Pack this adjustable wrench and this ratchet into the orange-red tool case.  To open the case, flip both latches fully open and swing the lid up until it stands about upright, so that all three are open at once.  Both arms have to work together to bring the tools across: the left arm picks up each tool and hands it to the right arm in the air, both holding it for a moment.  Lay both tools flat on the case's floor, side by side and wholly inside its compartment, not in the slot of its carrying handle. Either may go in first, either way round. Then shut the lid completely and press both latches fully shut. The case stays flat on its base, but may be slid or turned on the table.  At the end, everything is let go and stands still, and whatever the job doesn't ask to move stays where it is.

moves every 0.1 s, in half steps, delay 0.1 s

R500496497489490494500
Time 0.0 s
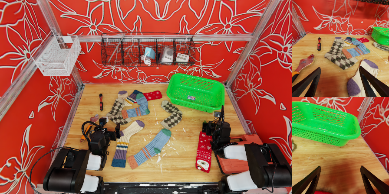C550 R598704370521543588597483485091 L445698363510525596599493491092

R500492494477478491500
R500486492470468487491
R496478496466462486491
R487492490460458486490
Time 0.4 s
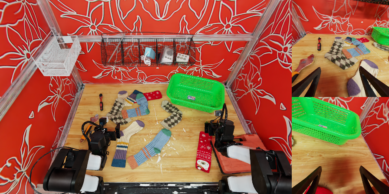C550 R599702370517550585597478493086 L445698363510525596599493491092

R485504482455456483494
R485506476453454484492
R485502473453454484494
R486496474455454486492
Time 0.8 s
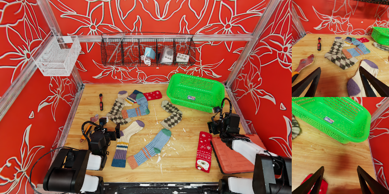C550 R599701369507564576595472516075 L445698363510525596599493492092

R486498472456454487494
R487506470455456486492
R487512465452456486494
R487512465451456487492
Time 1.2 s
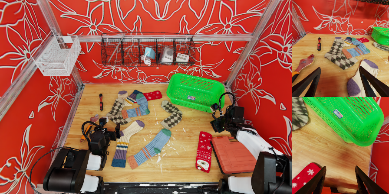C550 R599698368499577564587469539065 L445698363510525596599493492092

R490506465453456487494
R492506463453456487492
R492506460453456487494
R492508460452458489492
